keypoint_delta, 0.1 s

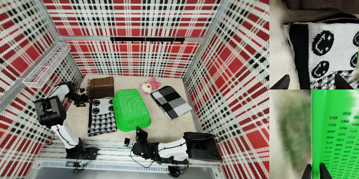R 21 768 245, -29 34 89, 8 -92 38, 11. L -394 766 455, 44 90 6, 88 -44 17, 70. Camera 862, 0 79 62, 100 0 0

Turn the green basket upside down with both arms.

R527539497513546475501528494 L498500503495505501493500498
